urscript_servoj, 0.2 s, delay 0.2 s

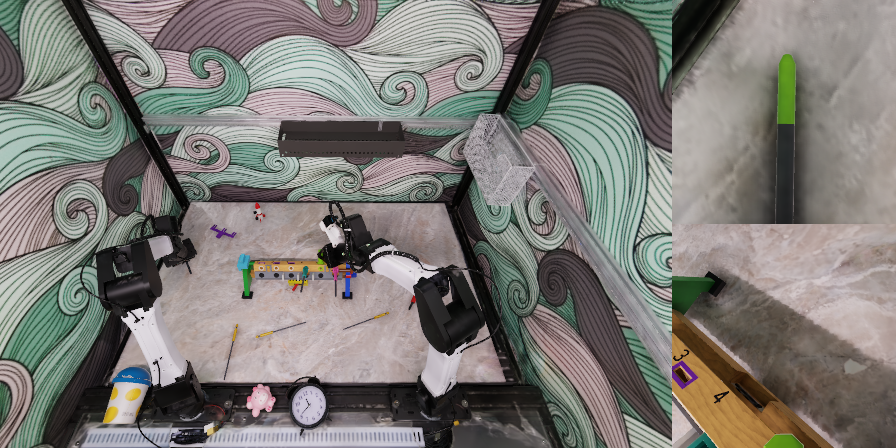R joints 29 103 70 -13 -23 8, 387 -18 141, 38 65 -66, 59 -72 -37, 13. L joints 20 124 80 -17 -7 -13, 465 492 14, 41 28 -87, 56 -83 0, 33. Camera -134 -53 896, 65 -1 -76, 0 -100 1
servoj([0.5046, 1.8050, 1.2213, -0.2204, -0.3982, 0.1448]) # right
rq_move(220) # right
servoj([0.3568, 2.1584, 1.3964, -0.3047, -0.1244, -0.2197]) # left
rq_move(164) # left

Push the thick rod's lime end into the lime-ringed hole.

rq_move(255) # right
servoj([0.3571, 2.1651, 1.4019, -0.3002, -0.1143, -0.2040]) # left
rq_move(167) # left
